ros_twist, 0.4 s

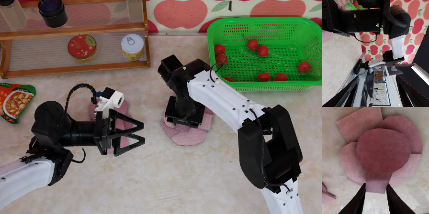R 382 -66 37, -3 0 -100, -26 -97 0, 43. L 272 51 221, 0 -100 0, 1 0 100, 78. Camera 0 1 848, 48 0 -88, -1 -100 0

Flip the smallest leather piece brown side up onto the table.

right_twist: {linear: {x: -0.078, y: 0.028, z: 0.111}, angular: {x: 0.78, y: -0.24, z: -0.25}}
right_gripper: {position: 0.032}
left_twist: {linear: {x: 0.000, y: 0.000, z: 0.000}, angular: {x: 0.00, y: 0.00, z: 0.00}}
left_gripper: {position: 0.078}
